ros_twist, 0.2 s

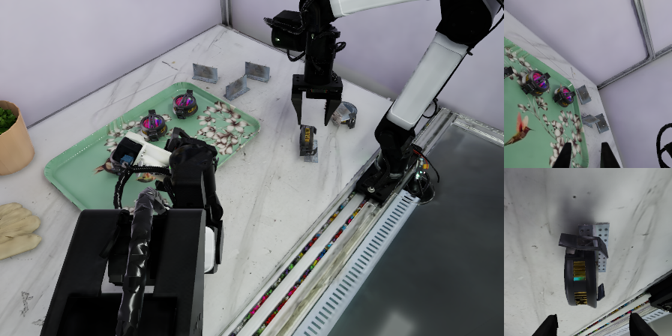R 179 -245 94, -17 21 -96, -83 -56 3, 54. L 286 47 180, 87 -48 -8, -22 -54 81, 17. Camera -127 331 648, 43 -51 -75, -76 -65 1

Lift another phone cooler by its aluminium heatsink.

right_twist: {linear: {x: -0.020, y: 0.026, z: -0.083}, angular: {x: -0.02, y: -0.01, z: 0.05}}
right_gripper: {position: 0.054}
left_twist: {linear: {x: 0.000, y: 0.000, z: 0.000}, angular: {x: 0.00, y: 0.00, z: 0.00}}
left_gripper: {position: 0.018}
